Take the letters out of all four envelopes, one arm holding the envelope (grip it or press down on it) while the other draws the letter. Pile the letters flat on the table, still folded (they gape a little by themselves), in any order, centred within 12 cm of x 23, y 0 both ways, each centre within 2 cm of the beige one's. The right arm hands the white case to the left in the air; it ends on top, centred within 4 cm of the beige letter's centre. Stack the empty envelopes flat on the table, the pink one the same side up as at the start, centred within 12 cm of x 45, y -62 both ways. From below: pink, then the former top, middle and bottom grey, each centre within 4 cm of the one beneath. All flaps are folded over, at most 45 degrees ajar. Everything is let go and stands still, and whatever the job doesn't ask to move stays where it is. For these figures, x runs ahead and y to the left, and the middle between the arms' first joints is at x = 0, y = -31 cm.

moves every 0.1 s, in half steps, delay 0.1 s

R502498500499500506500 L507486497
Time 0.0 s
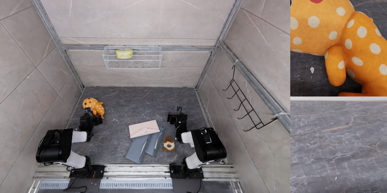C549 R560700384506535593600498494091 L400708379482548586598498522091

R502496500498500512500 L511472496
R506490503498500524500 L524444492
R505480505498498532500 L532424494500502500500
R501476508500498533500 L527430497
R496472511501496541495 L534444502491506502500
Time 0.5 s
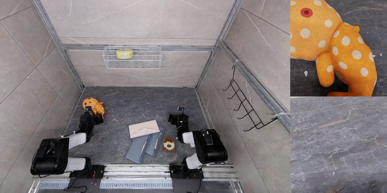C549 R563701383504539592599508492091 L405697379485545588598498518091

R495468515499496549495 L544466502481514505500
R499464514500496557494 L562480507474526507500
R497460516499496559500 L569484513474534509500
R494462513499494561500 L575490512473542511495
R492464513497492560500 L581500511471546513495
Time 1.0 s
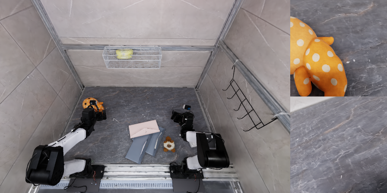C549 R565698385495541591594534490084 L415691381494553585600501506090

R492462511497492562500 L585502503471550513495
R492460511499492563500 L587498500472550511500
R492456511499492563493 L589492494474552509500
R492456511499492561493 L589490490474552509500
R494456513499492561494 L589490482476554508500
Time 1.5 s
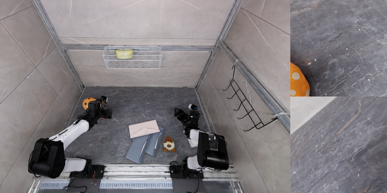C549 R567695385479539590573568487078 L432689383516566573596507473085

R494458513499492561500 L588490477476554508500
R496462511499492561500 L587488469477554506494
R496462511499492561500 L586486465477554506494
R497454514501492559495 L585482459477556504495
R499448518503492560495 L584480454475556504500
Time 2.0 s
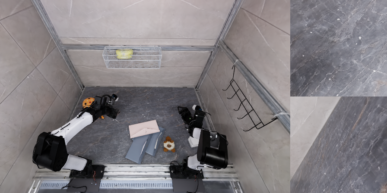C549 R568693386467535588546587483074 L447686381533574558584505446079

R501444518506492558495 L583478448475556502500
R501446516504494558500 L582478442475556502500
R503446515504494558500 L577476433476556500500
R503444515506494558500 L576474429476556498500
R505446515506494556500 L571470426476554498494
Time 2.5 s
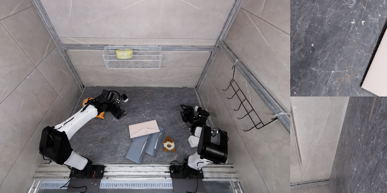C549 R569688387457522587508597479069 L464680373548581534560498420078

R504446513507494550500 L562472426476550496494
R504448511507494540500 L548476436480540496500
R504452511508494532494 L537482442480534496500
R504458511507494526494 L532482449482530497500
R504464511508496522500 L529482454485526495500
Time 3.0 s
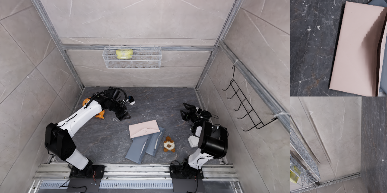C549 R570685388452512587481596477063 L473675364555582515540490409073

R504466509509496518500 L526484460487524495500
R505466507510496514500 L521486463489520496500
R505470507508496510500 L518486471491516496500
R503472507509496508500 L517488473491514496500
R503476507507496507500 L517486475491514496500
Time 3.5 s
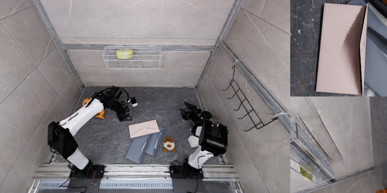C549 R570683389451507587472593477063 L476673360556582507531486406073

R505478507507498507500 L519486475491514496500
R505476507507498507500 L517486477491514494500
R505478507508498503500 L514488480493512495500
R505480507508498501500 L511490484492508497500
R505482507509498498500 L509492485494506497500
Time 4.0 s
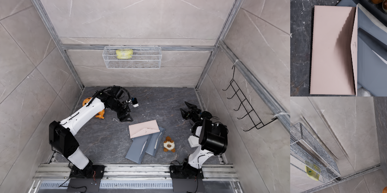C549 R570681389451504587467591476063 L478672358557582502527484405073

R503484507509498498500 L508492487494506497500
R503486505507498497500 L508494487494506497500
R502490502 L508492489494506497500
R500496502 L508494491496504497500
L505496493
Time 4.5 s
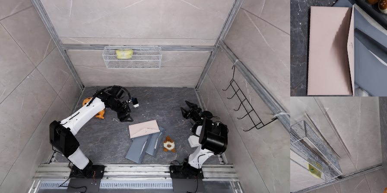C549 R571679390450502586467592479063 L478671357558582500525483405073

L501500494
hold
hold
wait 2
L504512499498500500493
L511526496496500499493
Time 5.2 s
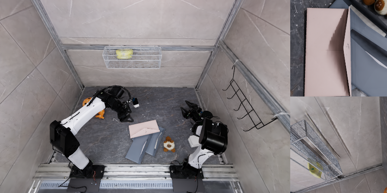C549 R571679390450501586467592479063 L479671357558581499524481405071

L524552492494500499487
L535576488490500498490
L534574492492498499494
L539574497492496497488
L540574501495494495488
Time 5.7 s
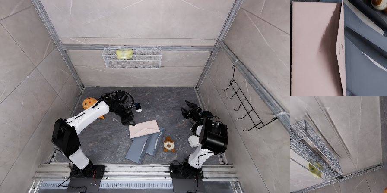C549 R571679390450501586467592479063 L483681353558581493522477405054

L545580498493494495494
L547586499493494495490
L549584499493494495491
L545574500495494493495
L546568502497494493500
